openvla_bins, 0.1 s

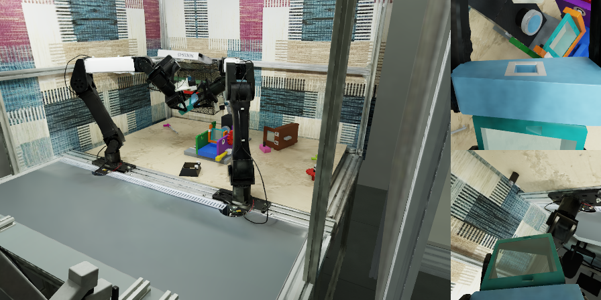R -128 -217 1364, -84 44 31, 14 74 -65, 70. L -180 -200 1372, 52 50 69, 14 74 -65, 60. Camera 576, 0 -93 -37

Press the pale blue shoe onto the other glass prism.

126 129 129 128 128 128 153 128 128 128 128 128 128 125
